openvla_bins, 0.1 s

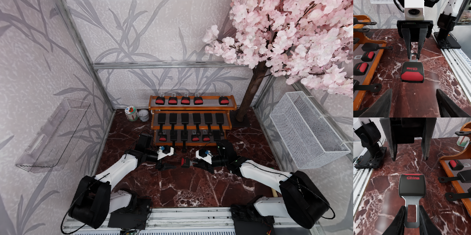R 101 245 802, -89 23 40, 9 -76 64, 22. L -14 225 788, 93 26 26, -4 77 -64, 65. Camera 905, -1 -63 -77

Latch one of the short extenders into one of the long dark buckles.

128 128 128 128 128 128 0 128 128 128 128 128 128 176
